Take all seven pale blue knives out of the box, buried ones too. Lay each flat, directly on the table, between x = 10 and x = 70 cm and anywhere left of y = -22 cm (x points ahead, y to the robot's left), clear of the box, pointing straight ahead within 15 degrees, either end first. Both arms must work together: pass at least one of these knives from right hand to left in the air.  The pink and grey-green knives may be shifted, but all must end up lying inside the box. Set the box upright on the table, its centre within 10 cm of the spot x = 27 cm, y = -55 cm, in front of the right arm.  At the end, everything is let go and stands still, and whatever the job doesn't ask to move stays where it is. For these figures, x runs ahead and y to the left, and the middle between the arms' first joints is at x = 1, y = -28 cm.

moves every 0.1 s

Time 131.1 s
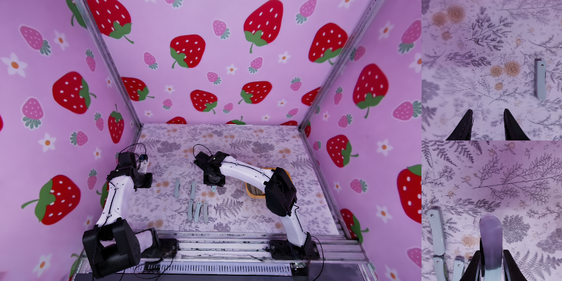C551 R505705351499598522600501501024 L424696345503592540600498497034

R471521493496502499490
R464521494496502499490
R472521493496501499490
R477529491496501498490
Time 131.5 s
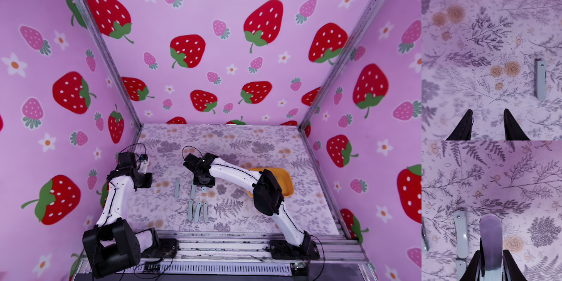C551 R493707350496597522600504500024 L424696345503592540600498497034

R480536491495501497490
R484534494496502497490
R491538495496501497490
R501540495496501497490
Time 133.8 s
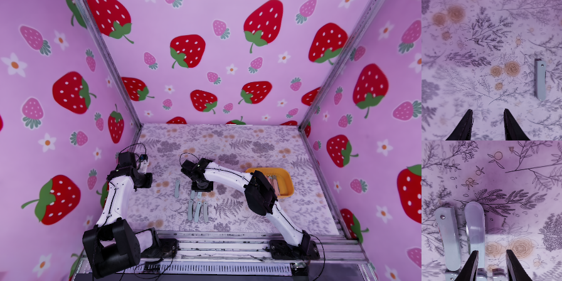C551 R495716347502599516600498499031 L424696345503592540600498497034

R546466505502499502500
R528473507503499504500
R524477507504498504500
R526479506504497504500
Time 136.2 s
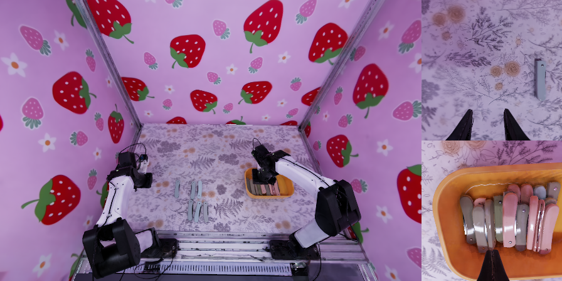C551 R565702350504599516600497496000 L424696345503592540600498497034

R530493502503495501500
R530492504504496501500
R517491504504496502500
R509497503504496502500
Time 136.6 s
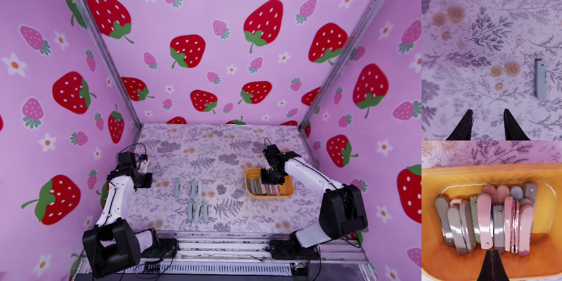C551 R574703350505599516600496496000 L424696345503592540600498497034

R505501503504496502500
R506504503504497502500
R506501504504498502500
R504499506505498502500
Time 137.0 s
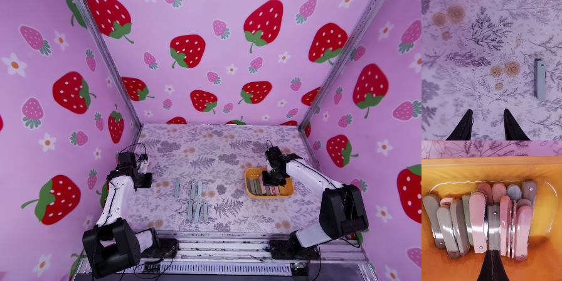C551 R577706350504599515600496498000 L424696345503592540600498497034

R503498506505498502500
R503499505505498502500
R503500505505498501500
R502498505505498501500
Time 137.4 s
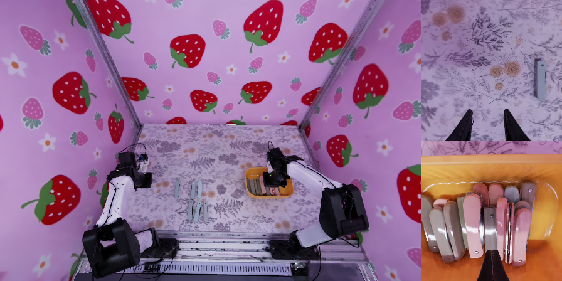C551 R578708350504599516600496499000 L424696345503592540600498497034

R501495506505499502500
R500493506504499502500
R500493505504499502500
R499493504504499501500
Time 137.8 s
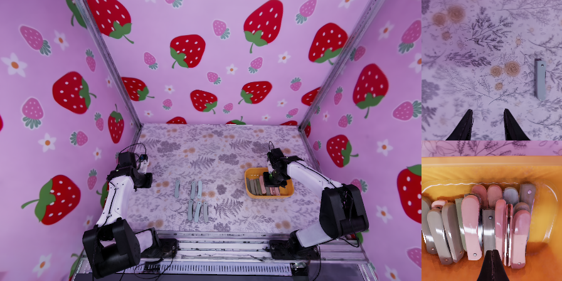C551 R579709350504599516600496499000 L424696345503592540600498497034

R499493504504499501500
R499493503503499501500
R499495502
R500497501
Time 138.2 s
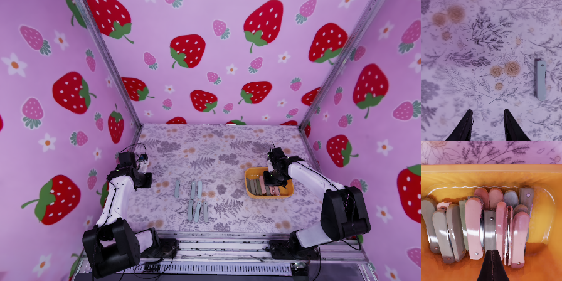C551 R578707351503598519600497500000 L424696345503592540600498497034

hold
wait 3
R499508500
R498517499
R498522499
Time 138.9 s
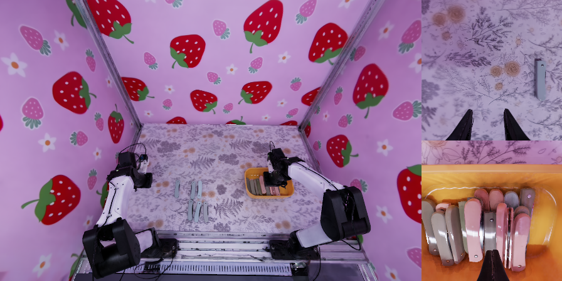C551 R579709351503598520600497500000 L424696345503592540600498497034

R498524499
R498522501
R498523502
R499519500
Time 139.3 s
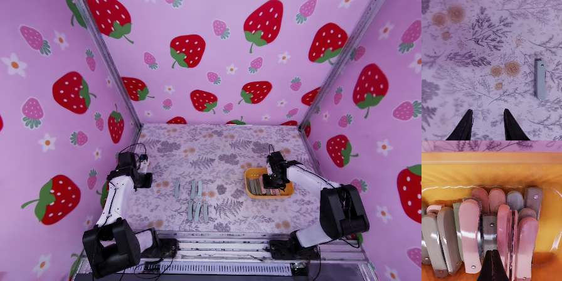C551 R578714351502598521600498500000 L424696345503592540600498497034

R499514500
R504510500
R509509499
R513510497
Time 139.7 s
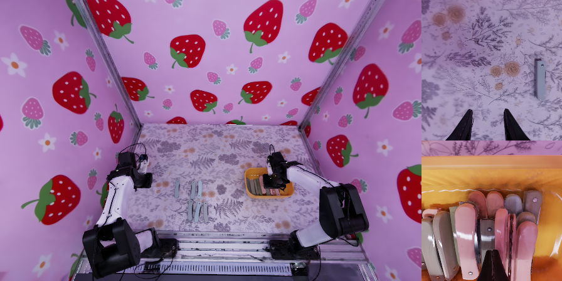C551 R580714352502598522600498499000 L424696345503592540600498497034

R515511496
R511513496
R509516495
R509515495
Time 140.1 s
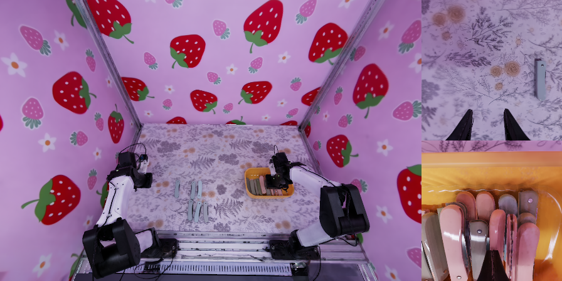C551 R583716352501598522600499499000 L424696345503592540600498497034

R512513496
R515511496497500499500
R515509497
R513509497
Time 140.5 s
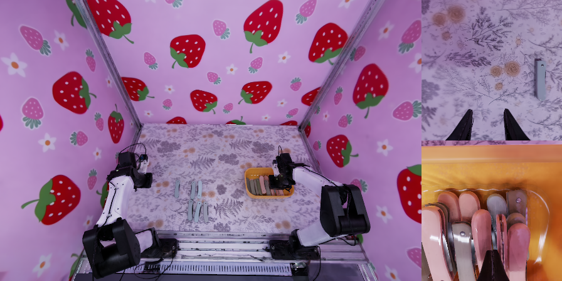C551 R588717352502598522600498498000 L424696345503592540600498497034

R513508496498498499500
R512508496498498499500
R513508496
R508506497
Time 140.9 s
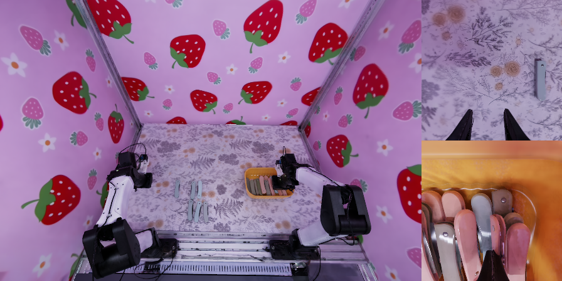C551 R592717351503598521600498498000 L424696345503592540600498497034

R504506497
R500506497
R500506496
R498500497
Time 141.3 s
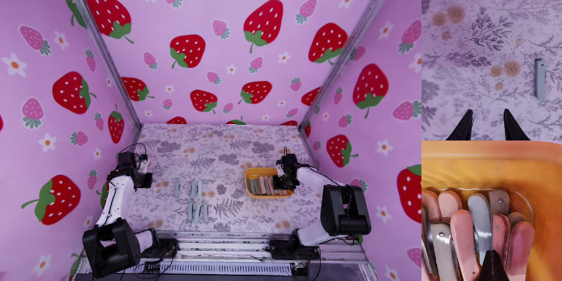C551 R592717351503598521600498500000 L424696345503592540600498497034

R497494497
R496488497
R495482498
R491477505
R486477510499500500500
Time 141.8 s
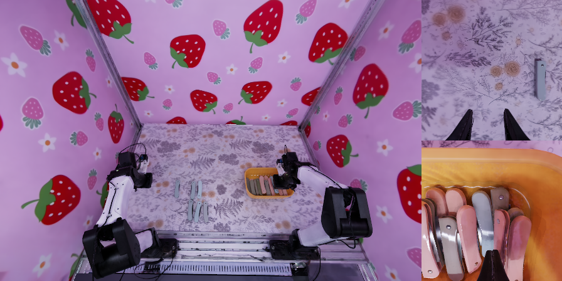C551 R591713351502598521600498500000 L424696345503592540600498497034

R483479512498501500519
R484482510496501500519
R489492504495502500514
R494500498494502499500
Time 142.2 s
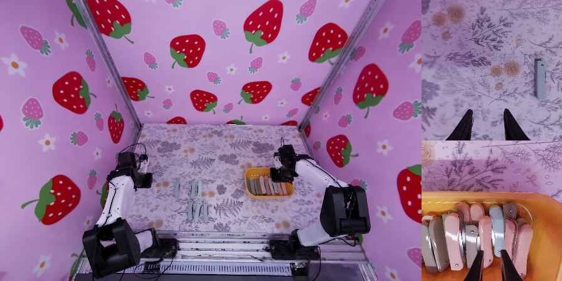C551 R587707356501597523600499501018 L424696345503592540600498497034

R497504495495502499500
R498504496496501499500
R498503499497501499500
R498503499497501499500
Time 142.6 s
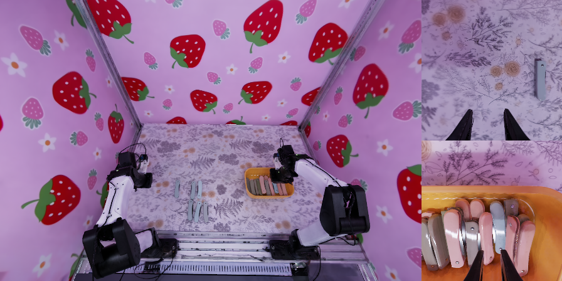C551 R586708355501598520600499500018 L424696345503592540600498497034

R499502500
hold
hold
hold
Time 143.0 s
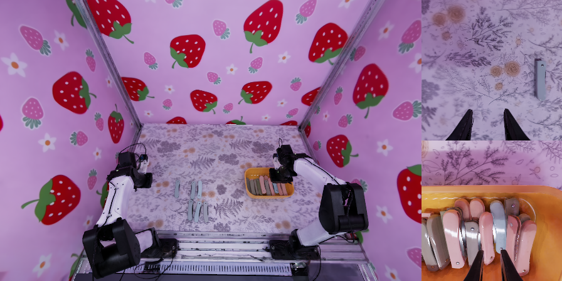C551 R586708355502598518600498499018 L424696345503592540600498497034

hold
hold
R501506514501497500500
R502512528502494500500
R503518538503492500500
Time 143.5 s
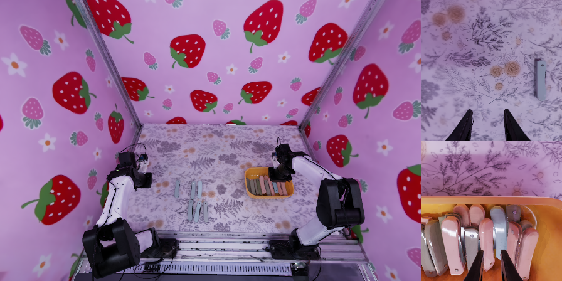C551 R586711358502599516600498502018 L424696345503592540600498497034

R504519541505491501500
R504512532506493501500
R503510522506495501500
R501511514505497502500
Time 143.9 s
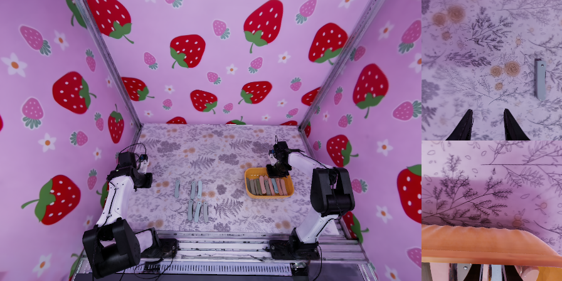C551 R587716366502598519600496507018 L424696345503592540600498497034

R501515510504498502500
R501520506502498502500
R501517501
R502513500
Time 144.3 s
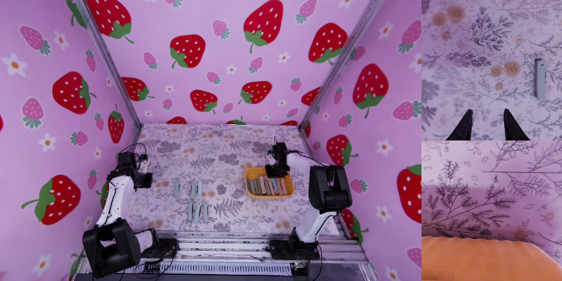C551 R587719368502598520600496508018 L424696345503592540600498497034

R502507501
R502506501
R502506500
R504506500501500502507
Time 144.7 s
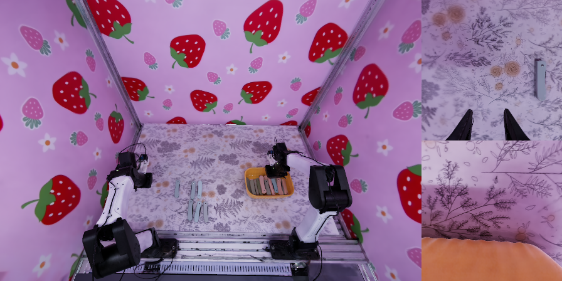C551 R587720368501598521600497509020 L424696345503592540600498497034

R506505499501500501507
R506504499
R506505498
R506505494
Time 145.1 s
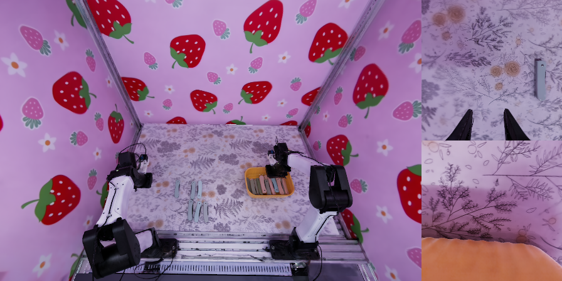C551 R587720369499598522600499509025 L424696345503592540600498497034

R506505491
R506505489
R506505486
R506507487
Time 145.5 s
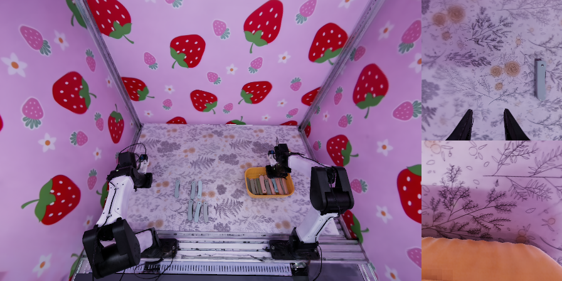C551 R587720369498597525600499510025 L424696345503592540600498497034

R506509488497501499500
R506509489496501499500
R506509488496501499500
R506508488496501498500
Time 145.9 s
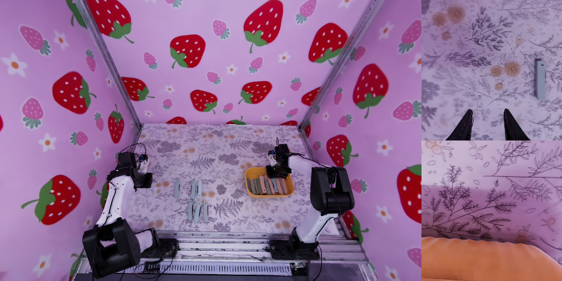C551 R587720369498597525600500510025 L424696345503592540600498497034

R506509488496501498500
R506509488495501498500
R506509488496501498500
R506508488496501498500
R506509488496501498500
R506509488495501498500
R506509488495501498500
R506508488496501498500
R506508488496501498500
R506509488495501498500
R504503491495501498500
R503498494496501498500
R503489494496501498500
R502479495496501498500
R503472484496501499500
R504467473497501499500
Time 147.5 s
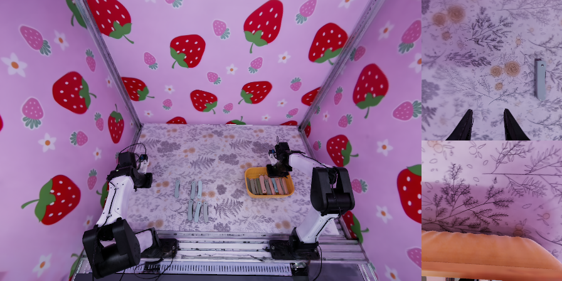C551 R587716367499598522600499509025 L424696345503592540600498497034

R505471468497500499500
R504478470
R504490474496500499500
R504496477495501499500
